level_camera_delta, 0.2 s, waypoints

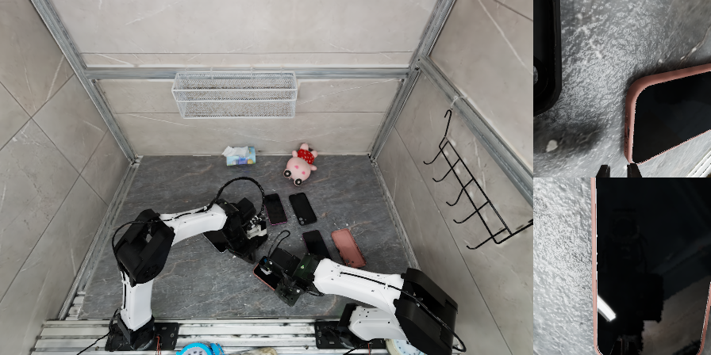R 66 851 240, -15 98 12, 60 0 80, 0. L -53 854 337, 36 88 -32, 71 -48 -52, 13. Camera 888, 0 77 64, 100 0 0

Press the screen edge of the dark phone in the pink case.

R504501496497501497500 L500500500500500500499
